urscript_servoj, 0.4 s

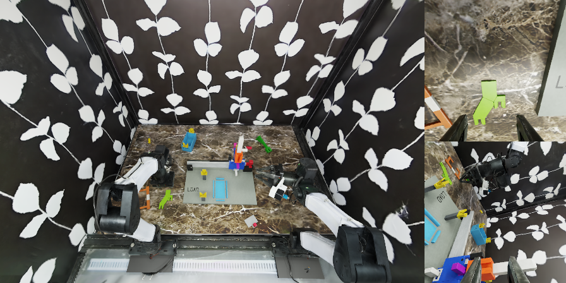R joints 0 65 25 19 -79 -91, 239 -141 227, 20 98 -6, 32 -1 95, 25. L joints -4 87 55 -58 1 -4, 247 282 78, 2 -4 -100, 1 -100 4, 49. Camera -124 59 883, 63 0 -77, 1 -100 1
servoj([0.0022, 1.1314, 0.4435, 0.3350, -1.3753, -1.5931]) # right
rq_move(186) # right
servoj([-0.0631, 1.5117, 0.9664, -1.0109, 0.0257, -0.0663]) # left
rq_move(119) # left

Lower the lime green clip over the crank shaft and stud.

rq_move(187) # right
servoj([-0.0662, 1.5193, 0.9544, -1.0098, -0.0129, -0.0822]) # left
rq_move(116) # left
